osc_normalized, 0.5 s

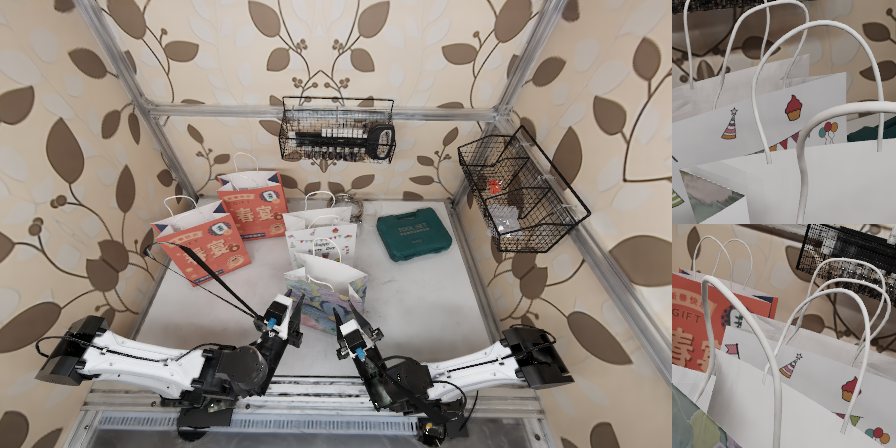R 125 -78 294, 88 44 17, 39 -89 25, 30. L 148 33 301, 94 -33 0, -33 -94 -10, 27. Camera -118 -60 891, 63 0 -77, 1 -100 0

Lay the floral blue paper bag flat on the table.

[-0.010, 0.023, -0.020, -0.009, 0.000, 0.010, 0.38, -0.008, 0.000, -0.008, 0.024, -0.015, 0.006, 0.40]
